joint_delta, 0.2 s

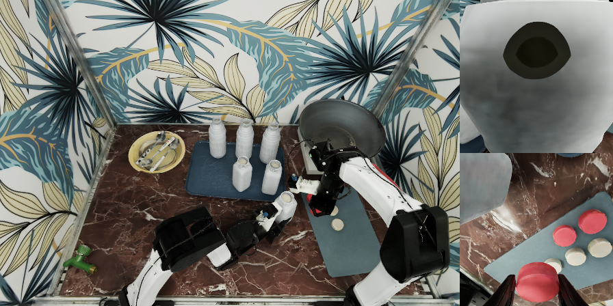R joints 14 96 78 -74 1 -49, 281 -239 114, -6 -2 -100, 88 -47 -5, 44. L joints -60 125 44 79 -6 1, 273 -124 89, 60 -80 -5, -80 -60 0, 48. Camera -97 51 884, 61 -1 -79, 0 -100 1

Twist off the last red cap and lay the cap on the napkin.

R463460395595499543456 L543415459486555506456
